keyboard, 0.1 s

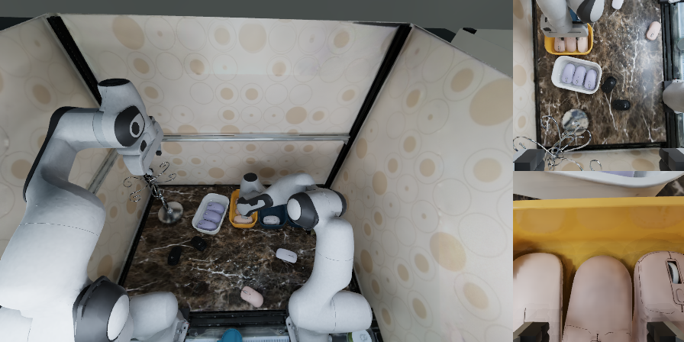R -43 1071 646, -12 99 -2, 2 2 100, 66. L -345 530 500, 0 100 0, -1 0 -100, 78. Camera 1128, 2 75 66, 100 -3 0

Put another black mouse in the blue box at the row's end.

R> z6
